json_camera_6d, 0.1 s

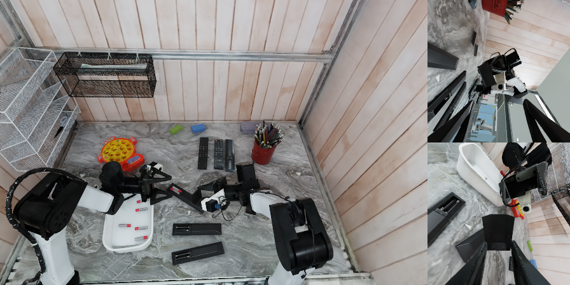R -41 184 855, -93 11 36, -17 -97 -15, 40. L -157 153 824, 100 5 0, 4 -82 -57, 81. Camera 879, 3 -64 -77
{"right": {"position": [-0.041, 0.184, 0.855], "rotation": [-0.335, 0.201, -0.920, -0.169, -0.974, -0.151], "gripper": 0.040}, "left": {"position": [-0.157, 0.153, 0.824], "rotation": [0.025, -0.573, 0.819, 0.042, -0.818, -0.574], "gripper": 0.081}}

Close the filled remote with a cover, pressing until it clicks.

{"right": {"position": [-0.070, 0.155, 0.843], "rotation": [-0.156, 0.400, -0.903, -0.080, -0.916, -0.392], "gripper": 0.034}, "left": {"position": [-0.157, 0.153, 0.823], "rotation": [0.026, -0.575, 0.818, 0.042, -0.817, -0.575], "gripper": 0.081}}
